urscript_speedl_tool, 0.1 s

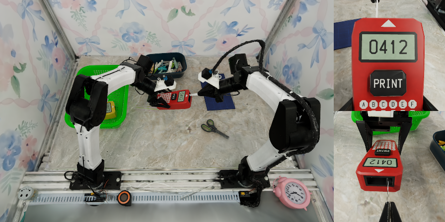R 154 653 505, -80 59 12, 14 -1 99, 0. L 18 709 511, 79 60 -16, -19 -1 -98, 71. Camera 842, 1 84 53, 100 -1 0

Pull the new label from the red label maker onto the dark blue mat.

speedl(in_tool([-0.048, 0.040, -0.112, -0.08, -0.02, -0.05]), a=5) # right
rq_move(255) # right
speedl(in_tool([0.000, 0.000, 0.000, 0.00, 0.00, 0.00]), a=5) # left
rq_move(90) # left
